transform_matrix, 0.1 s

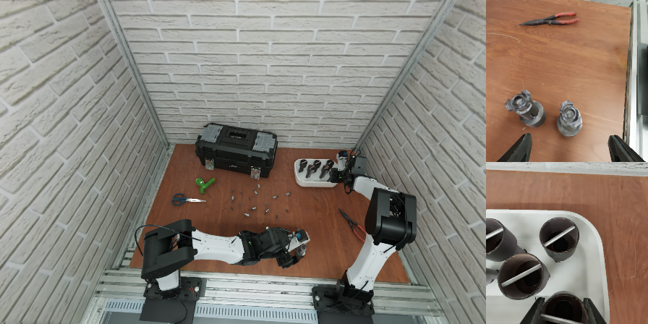R 518 -380 82, 70 2 -71, 2 -100 0, 36. L 143 -141 106, 25 -78 -57, -95 -31 0, 63. Camera -93 37 870, 64 5 -77, 6 -100 -1
right matrix: 0.712 0.020 0.702 0.518 0.013 -1.000 0.015 -0.380 0.702 -0.002 -0.712 0.082; gripper: 0.036
left matrix: 0.172 -0.952 0.252 0.143 -0.541 -0.305 -0.784 -0.141 0.823 -0.001 -0.567 0.106; gripper: 0.063

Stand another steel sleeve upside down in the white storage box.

right matrix: 0.726 0.029 0.687 0.512 0.016 -1.000 0.024 -0.380 0.688 -0.006 -0.726 0.072; gripper: 0.000
left matrix: 0.176 -0.952 0.252 0.142 -0.540 -0.307 -0.784 -0.141 0.823 0.002 -0.568 0.105; gripper: 0.062
